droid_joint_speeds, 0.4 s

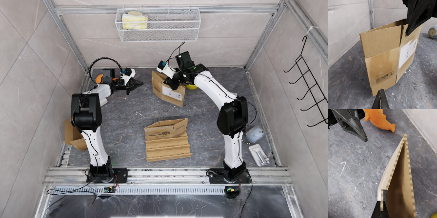R joints 28 119 111 -43 -23 -29, 449 10 202, 33 62 -72, 90 -43 4, 2. L joints 0 119 79 -3 72 41, 473 151 161, 24 -95 -20, -97 -25 2, 0. Camera -150 13 922, 51 1 -86, 0 -100 -1

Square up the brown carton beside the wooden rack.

[0.00, 0.00, 0.01, 0.00, 0.00, -0.01, 1.00, -0.12, 0.06, -0.02, 0.30, -0.10, -0.23, 1.00]
